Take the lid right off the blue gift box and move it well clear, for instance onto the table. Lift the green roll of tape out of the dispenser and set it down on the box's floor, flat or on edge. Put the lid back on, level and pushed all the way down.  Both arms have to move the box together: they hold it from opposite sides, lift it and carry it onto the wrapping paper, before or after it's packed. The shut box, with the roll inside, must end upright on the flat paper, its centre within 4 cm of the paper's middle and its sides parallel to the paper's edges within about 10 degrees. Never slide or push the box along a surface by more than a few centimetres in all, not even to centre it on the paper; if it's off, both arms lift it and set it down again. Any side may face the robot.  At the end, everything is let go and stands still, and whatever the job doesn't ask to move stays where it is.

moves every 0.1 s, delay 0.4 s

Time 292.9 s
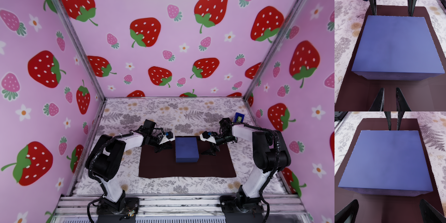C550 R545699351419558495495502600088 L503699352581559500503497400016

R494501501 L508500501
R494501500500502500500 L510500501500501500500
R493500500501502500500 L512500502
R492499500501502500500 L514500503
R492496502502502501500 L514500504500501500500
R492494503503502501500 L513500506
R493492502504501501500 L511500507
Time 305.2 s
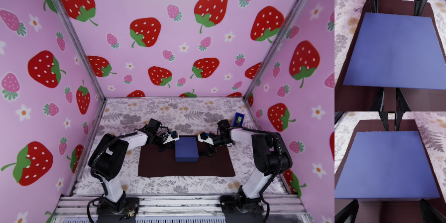C550 R541699350418557500500501600088 L507700352576565500506494400016

R495487495497499499500 L506466491501505492500
R495486496497500499500 L506465493501505492500
R495487496497500499500 L506465493501505492500
R495492496497500499500 L506469493501505492500
R495496496497499500500 L506474492501505492500
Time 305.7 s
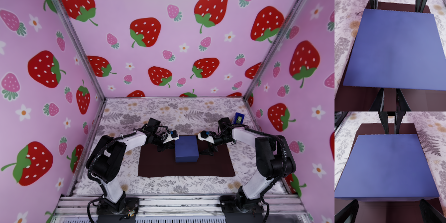C550 R541694350418558499500501600088 L506696352577564501506495400016

R495500497497499500500 L506477492501505492500
R495501497497499500500 L506478493501505492500
R495501497 L507478493501505492500
R496501497 L507478493501505492500
R496501498 L507478493502505492500
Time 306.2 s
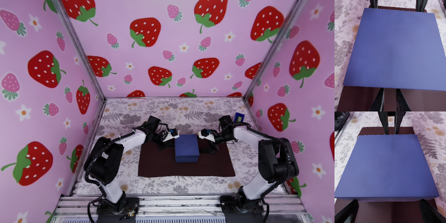C550 R541690350419558500500501600088 L506693352577564501506495400016

R496501498 L507478493502505492500
R496493509 L507468504502505492500
R497485520499499500500 L507459515503505492500
R496486533 L506458529503505491500
R496495536 L506468533502506492500
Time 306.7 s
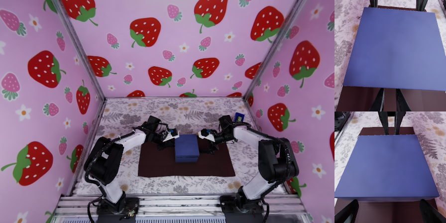C550 R541690350419558499500501600088 L506693352576564501506494400016

R495506526494499499500 L505482521499507493500
R494512524493498499500 L504489518497508493500
R493513526493498499500 L503490519497508492500
R492514534494498499500 L502491528497507492500
R494514521494498499500 L504491515497507491500
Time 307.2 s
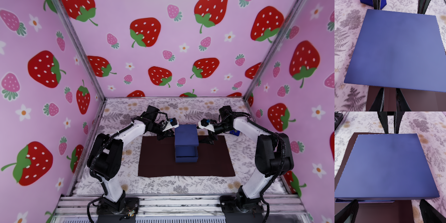C550 R540682363418557503501496600088 L506684365577564506508500400016

R494516520494498499500 L504493513497507492500
R493518522493498499500 L503494516497507492500
R492519533494499499500 L502495527497507492500
R493528532494499499500 L502504526497507492500
R493535527493498499500 L502511521496507492500
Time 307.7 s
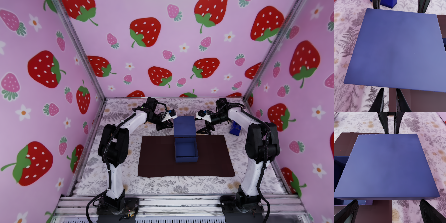C550 R539682377418558503501497600088 L504685380577564505507499400016

R494536518492498499500 L503511511495506492500
R495543513492498499500 L504517506495506492500
R496547509493499499500 L505522502495506492500
R496547507494499499500 L505522501496506492500
R496548506495499500500 L505524500497505492500
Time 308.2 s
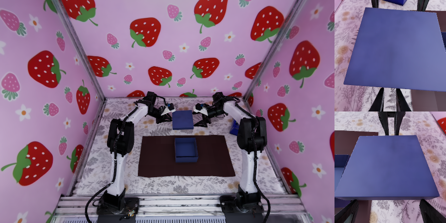C550 R538686393418558504501495600088 L503689395577564505506501400016

R497545505496499500500 L505520499499504492500
R497540505 L505514499500504492500
R497535503 L505510498499504492500
R496532501 L505511495498504492500
R496529499 L504510493498504492500
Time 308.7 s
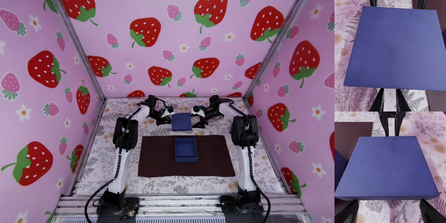C550 R537700397419558501501500600088 L503704400577564502505497400016

R497527498 L504506492498504492500
R497526497497498500500 L504504491498504492500
R497527495497498500500 L504506489497504492500
R497529494496498500500 L504508488496504493500
R497529494496499500500 L504509487495504493500
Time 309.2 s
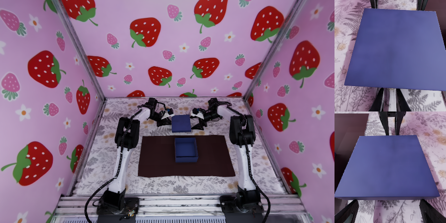C550 R537706399419558501501499600088 L503709402577564503505499400016

R497528493495499500500 L504507487495504493500
R497526492495499500500 L504504486495504493500
R497524492495499500500 L504502485495504493500
R497523491494499500500 L503500485495504493500
R497523491494499500500 L504501485495505493500
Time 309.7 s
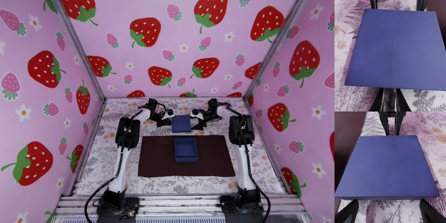C550 R537709401419558502501498600088 L503712403577563504505501400016

R497523491494499500500 L504501484494505493500
R497520491495499500500 L504500485495504494500
R497513493496499500500 L504499487495503495500
R497509495 L504499489496503496500
R498509495498499498500 L504499490496502498500
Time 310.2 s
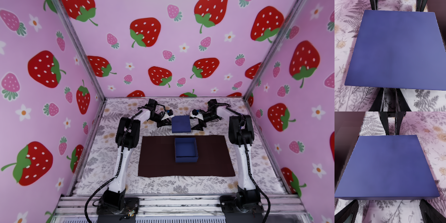C550 R537711400419558502501498600088 L503713403578562504504501400016

R498509495498499498500 L504499490496502498500
R508502500497500498500 L494499497496502498500
R518496505497502498500 L483499503496502498500
R524483506496506497500 L481497505496502499500
R531471505495511496500 L479496505
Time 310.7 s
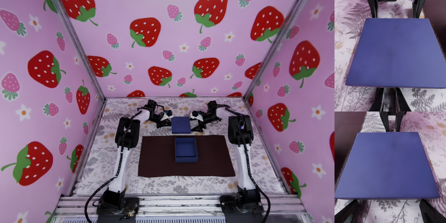C550 R537713400418557500500500600088 L503713402580559502503500400016

R528471504496510495500 L480496503
R532458504496514494500 L481497502498498503500
R533449504497517493500 L482497502499498503500
R531451502497517493500 L483497502499498503500
R536455505497520491500 L483496502499498503500
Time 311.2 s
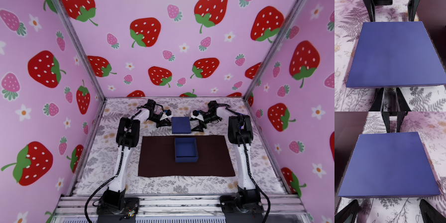C550 R539711399417556499502506600088 L502712401583556496497498400016

R540462507496524490500 L483496502499497504500
R546473508494528488493 L483496503499497504500
R550477511494530488493 L483496504499496504500
R551480514494531487491 L483496504499496504500
R552481515494532487495 L483496504499496504500
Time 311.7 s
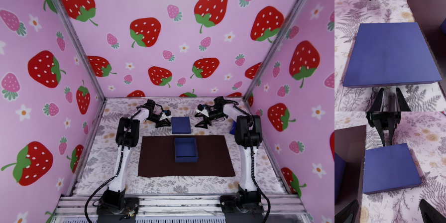C550 R545696397418557507517512598088 L502712400583555495495498400016

R552482514494532487492 L483496504499496504500
R553481513495533487495 L484496504499497504500
R554480513495533487493 L489495503500498504500
R555479513496534487495 L494495503501499503500
R556479513496534486492 L499494503503499502500
